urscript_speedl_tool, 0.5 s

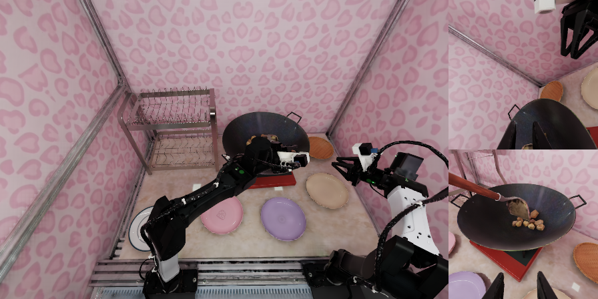R 413 580 430, -62 28 73, 77 2 64, 30. L 232 507 436, 87 10 48, 22 79 -57, 18. Camera 871, -2 75 66, 100 3 0

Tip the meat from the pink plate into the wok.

speedl(in_tool([0.000, 0.000, 0.000, 0.00, 0.00, 0.00]), a=5) # right
rq_move(171) # right
speedl(in_tool([0.001, -0.001, -0.001, 0.00, 0.00, 0.00]), a=5) # left
rq_move(255) # left
